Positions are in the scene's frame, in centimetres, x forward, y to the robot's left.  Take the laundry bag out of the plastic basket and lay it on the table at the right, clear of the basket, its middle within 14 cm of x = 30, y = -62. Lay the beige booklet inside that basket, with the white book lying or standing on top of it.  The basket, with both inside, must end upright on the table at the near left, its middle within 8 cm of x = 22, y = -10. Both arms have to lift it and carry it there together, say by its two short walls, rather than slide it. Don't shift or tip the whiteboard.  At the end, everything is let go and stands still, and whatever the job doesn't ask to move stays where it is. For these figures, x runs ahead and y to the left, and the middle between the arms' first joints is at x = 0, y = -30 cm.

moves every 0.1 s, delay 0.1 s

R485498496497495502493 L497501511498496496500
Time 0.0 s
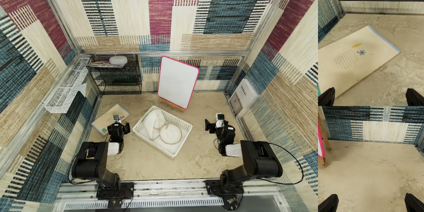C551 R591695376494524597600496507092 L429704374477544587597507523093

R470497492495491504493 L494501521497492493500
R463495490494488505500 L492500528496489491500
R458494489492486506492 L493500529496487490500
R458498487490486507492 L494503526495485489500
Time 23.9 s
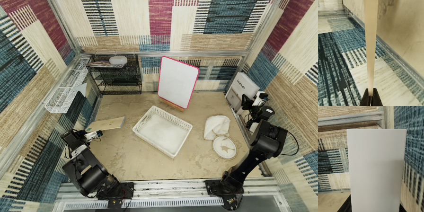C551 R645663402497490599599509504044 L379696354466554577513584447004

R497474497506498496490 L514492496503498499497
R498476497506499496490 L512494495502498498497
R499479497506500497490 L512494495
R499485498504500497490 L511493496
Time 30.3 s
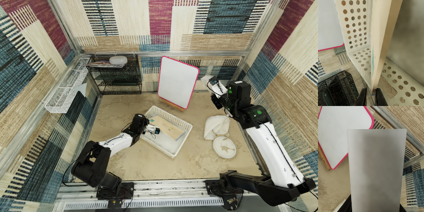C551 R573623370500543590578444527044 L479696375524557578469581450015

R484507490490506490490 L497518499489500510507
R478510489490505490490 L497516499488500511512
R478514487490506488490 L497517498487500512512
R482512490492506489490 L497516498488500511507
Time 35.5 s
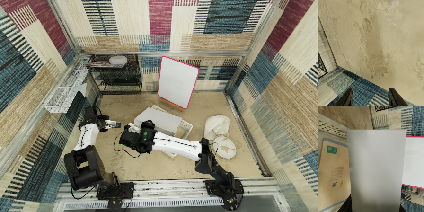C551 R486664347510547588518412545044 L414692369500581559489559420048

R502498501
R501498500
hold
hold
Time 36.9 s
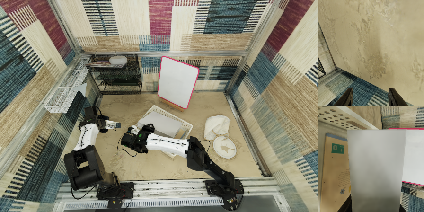C551 R487686355523547586519412543044 L414692368500581558489558419048

R508507512501502504490
R506502510501502504514
R504493508501501504500
R499482506502500506500
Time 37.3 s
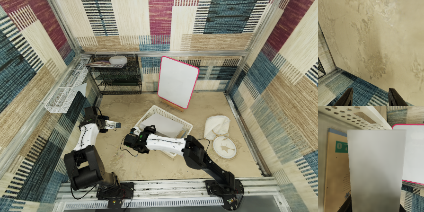C551 R490692357525546585518411543050 L414692368500581558489558419048

R499483504501500506491
R500484503500500505490
R500486503500500505494
R500489502500500504500
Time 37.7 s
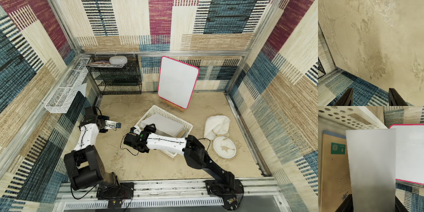C551 R489690357524545586519411541048 L414692368500581558489558419048

R500494501499500503500
hold
R501509500491500505509
R501515499485500509509
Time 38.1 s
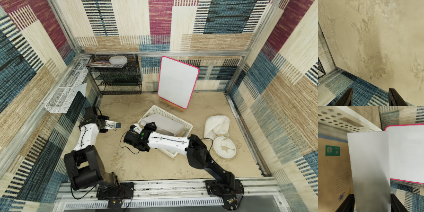C551 R489687358523545586523411540049 L414692368500581558489558419048

R502518498479500512514
R502518497476500514509
R500520495475499515513
R499523492474498516509
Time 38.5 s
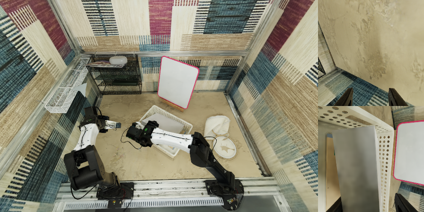C551 R491689359518560578533422553066 L414692368500581558489558419048

R497524491473498516514
R496524490473498516510
R494523490473498517514
R494523489473497517509
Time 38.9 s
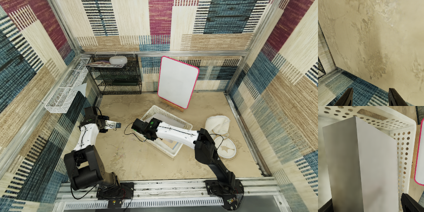C551 R493694359509578562543441568084 L414692368500581558489558419048

R495507483479499514505
R496490478486500511500
R501484476491506510495
R507484476493512510495
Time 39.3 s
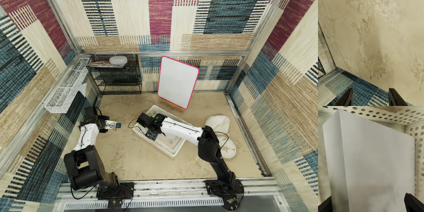C551 R494695358500588548550458576090 L414692368500581558489558419048

R514492480493518511491 L510499503498495496500
R519502481492521510494 L521499507497491493500
R521509483491524510491 L529499509495487490500
R521510485491525511494 L532498511494484489500
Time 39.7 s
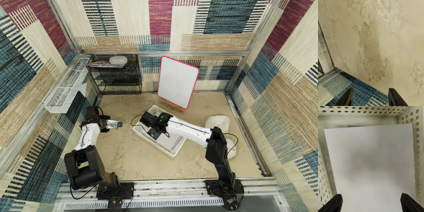C551 R499689354499588547565465567080 L418693369501582557495557418048

R521508486492526513491 L528497511493481489500
R521506487493527513494 L526496510493480489500
R519504488494527514491 L527497509493480489500
R517504489494527515494 L527497509493479488500
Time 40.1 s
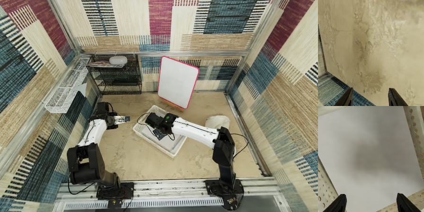C551 R509689351502590544584475548067 L430692373503585553515552416048

R518507489493527514491 L528498509493479488500
R518507489493527514494 L527497510492479488500
R517506489493527514491 L528497510492480489500
R517506488493527514494 L528497510492480489500
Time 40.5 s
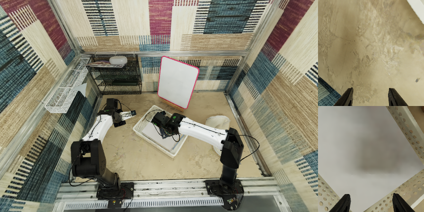C551 R516689349503591541595485528058 L439692376505587548533544416048

R517506488494527514491 L529498509493480489500
R518506488494527514494 L529499508492480489500
R518507488493527514494 L529498509493480489500
R517506489493527514500 L529498509493481489500
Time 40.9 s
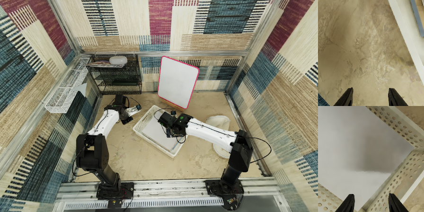C551 R523688347502592539600497503047 L449692379508590544551534421048

R517506490493526513500 L530498509493481489500
R517507489493526513500 L530498509492481489500
R516507489493525512500 L529498509493482490500
R513507489493522511500 L526498508493484491500
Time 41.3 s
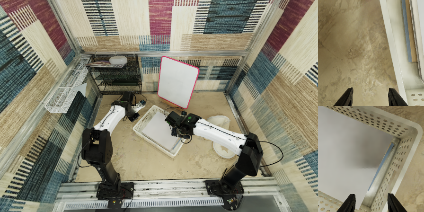C551 R532687345501593536596509474045 L461691383512591540569521431048

R509507490494519510500 L521498505494486493500
R504508491494513507500 L514499503496490495500
R503509492494511506500 L512499502496492496500
R502509492494509505500 L511499503497494497500
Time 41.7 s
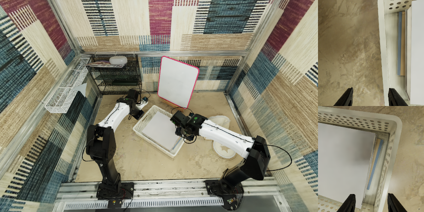C551 R536687344499594535590516459045 L466691384513592537578514439048

R503509492494509505500 L513499505497495497500
R503507492495508505500 L513499504497495497500
R502507493495508505500 L513499504497496497500
R502508493495507504500 L512498504497496497500
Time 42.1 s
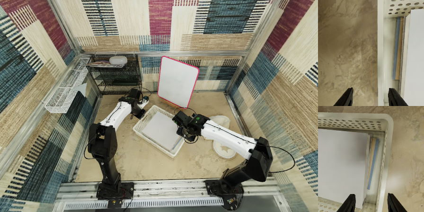C551 R538687344499594534586518453045 L468691385514592536581510442048

R502508493495507504500 L511498503498496497500
R500508494495505503500 L509499502498498498500
R498508494495503502500 L506499501
R496508495495502502500 L505499502
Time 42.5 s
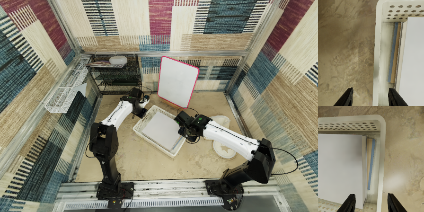C551 R539687343498594534583520448045 L470691385515592536584507446048

R496508494495501502500 L504499502
R496508494495500501500 L504499502
R496508495495500501500 L504499502
R497508496496500501500 L503499501
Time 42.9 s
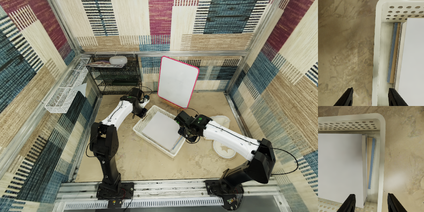C551 R539687343497594533582521447045 L471691385516592535584506446047

R498507496497500500500 L502500500
R500507498
R500505499
R500503500
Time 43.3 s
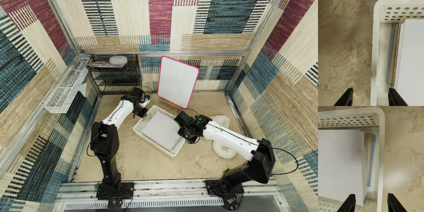C551 R539688342496595531582520447045 L471691385516593534583506445047

R500502500
hold
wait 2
R502515499496501496500 L503514501495501502500
R505530498492502492500 L506529502490502503500
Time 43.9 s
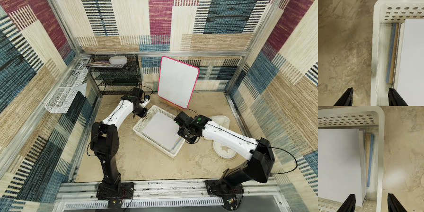C551 R539689342497595530582519446045 L472691386516593534583506445047

R505529497492502492500 L505529501490501503500
R504529498492502491493 L501533496488501504492
R502525500493501493493 L498530493488500504492
R501522500494501493489 L498523497490500503489
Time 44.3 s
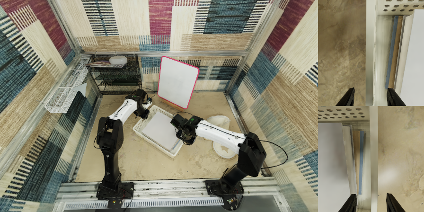C551 R539699341506598521583507444040 L473701386513596524583503444042

R501517501495500495493 L498521496491500503492
R500506501498500498484 L497512494494500502484
R500499502500500500487 L497505495497500501487
R500497502501500500493 L498501496498500501493
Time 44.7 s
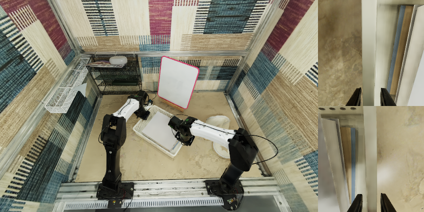C551 R540705341512598516583499444023 L473707386511598517582500443024

R500497502 L498500496
R500497501 L498500497
R500497501 L498500497
R500497501500500500480 L498500498499500501480
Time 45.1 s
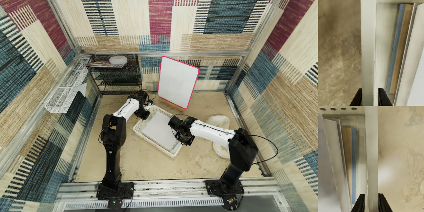C551 R540705341512598516583499444020 L473707386511598516582500443021

R500497501500500500480 L499500498500500501480
R501497500500500499489 L499500499500500500490
R501497500500500499490 L500500500501501501490
R501497500500500499490 L500500500501501501491
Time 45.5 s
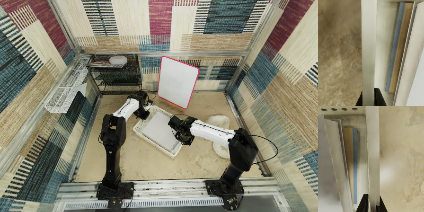C551 R539705341511598516582500443010 L473707385512598515583498444011

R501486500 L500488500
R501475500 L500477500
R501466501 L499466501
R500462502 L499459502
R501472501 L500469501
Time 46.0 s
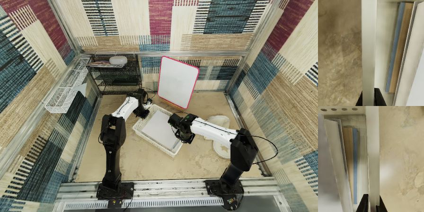C551 R539699341512598515582498443010 L473702385513598514583497444011

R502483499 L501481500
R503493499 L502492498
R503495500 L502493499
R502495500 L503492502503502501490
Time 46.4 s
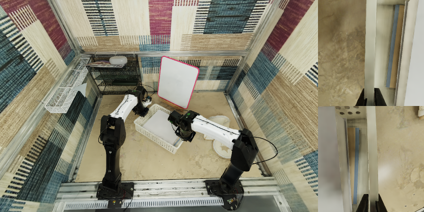C551 R539694341513598514582498442005 L472697385511599513583498444010

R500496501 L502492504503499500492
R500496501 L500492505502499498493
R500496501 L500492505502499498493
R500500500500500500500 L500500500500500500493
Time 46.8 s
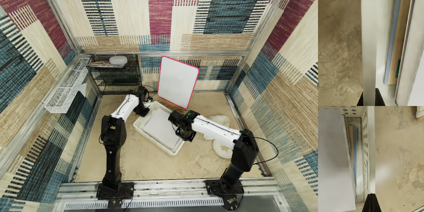C551 R540694341512598515582498443000 L472697385508599514582501442009

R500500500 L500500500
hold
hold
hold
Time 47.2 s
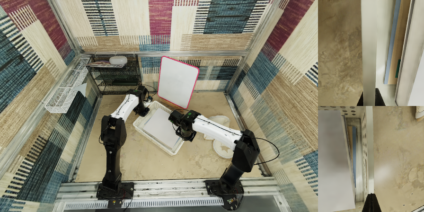C551 R540693341512598515582499443000 L472696385508599514582502442009

hold
R499502500500500500536
R500502500500500500536
R500502500500500500523
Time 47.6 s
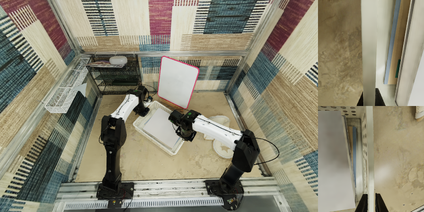C551 R540693341512598515582499443023 L472696385508599514582502442009

R500502500
R500502500
R500502500
R499515501502500503508
R498527501504500506508
R498533501505500508500
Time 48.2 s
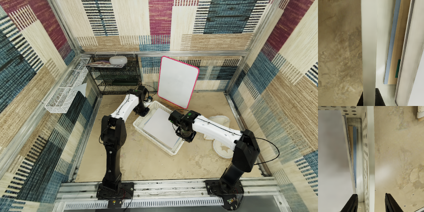C551 R540695341512598516582499443040 L472696385508599514582502442009

R494528504507500511500
R489517509507500511491
R488510509506500509491
R489504506503500507480
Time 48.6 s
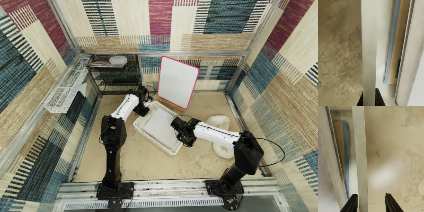C551 R541705340508598520582505443037 L472696385508599514582501442009

R493502502501500505485
R496501500500500503492
R497502498
R498502498
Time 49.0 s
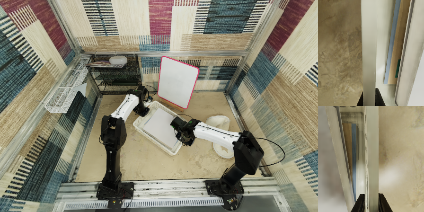C551 R539705342505597522582509443020 L472696385508599514582501442009

R498502497
R499500498499500502480
R499500499500500501480
R501499498500500500489
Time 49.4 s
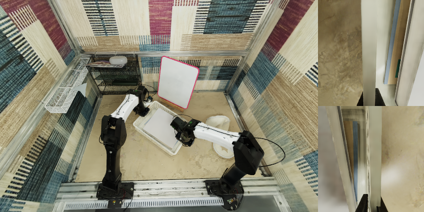C551 R538706342503597522581511443011 L472697385509599513582500442009

R502500497499499499489
R504500498499500498489 L501498500
R504493497498500496490 L501498500
R504485496496500495490 L501498500
R506477497495500493490
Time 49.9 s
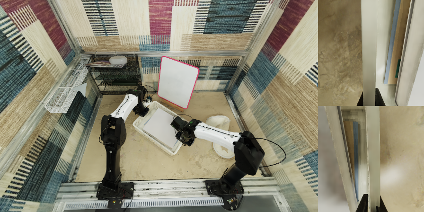C551 R538705342502598522581511443011 L472697385510599512582499443009

R505474497495500492490 L500498501
R503474499496500492490 L498498503503500503493
R500474501496500493490 L496498505504500504492
R498481502498500495490 L495498506504500505492
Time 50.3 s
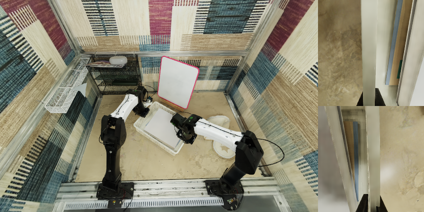C551 R541697340510598516582501443011 L474697383513599510582495443009

R498488503500500497490 L495498506504500505492
R497494503 L495498505504500505492
R496495504 L494498505504500505492
R496495504 L494498505504500505492
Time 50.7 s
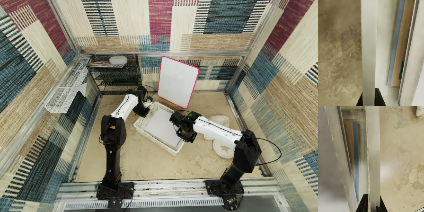C551 R541695340511598514582499442011 L474697383514599510582494443009

R496495503 L494498505504500505492
R497496503 L494498505504500505492
R497497503 L495499504503500504491
R498498503 L495500502502500503491
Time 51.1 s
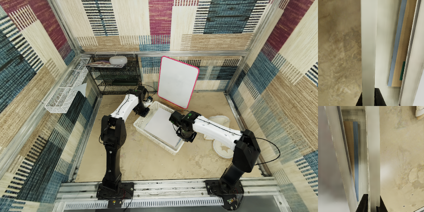C551 R540694341512598515581499442011 L473696384511599513582498443011

R499499502 L496502501
L497503500
L498504499
L498503499
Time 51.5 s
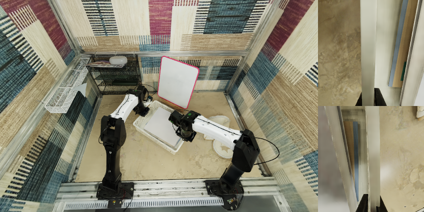C551 R540694341512598515581499442011 L473696385511598514582499443011

L498503499
L498502499
L498502499
L498502499
L498502499
L498502499
L498502499
L498502499
L498502499
L498501499
L498501499
R494497498500496500490 L488499489499497501490
R488496495500493500490 L477497479499494501490
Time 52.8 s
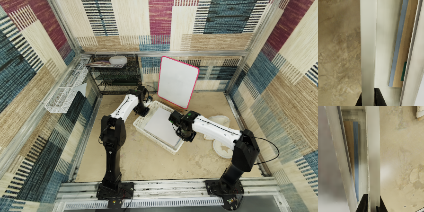C551 R540694341512598515582499442011 L473696385510598514582499443011

R487495496500492500490 L475495478499493501490
R483494497501491501490 L470492476500491501490
R483494498501490500490 L470493474500491501490
R486496497500492500490 L475496477499492500490
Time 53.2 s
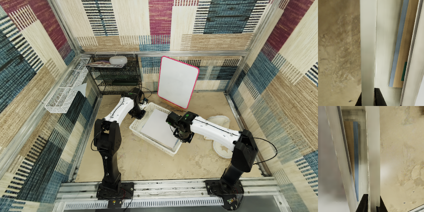C551 R536693339511598516586499448011 L465695377508599515586500449011

R485495498500491500490 L474495476500492500490
R484496498500491500490 L473495474499491500490
R486496497500492499490 L476497476499492500490
R484497497500492500490 L474495475499492500490
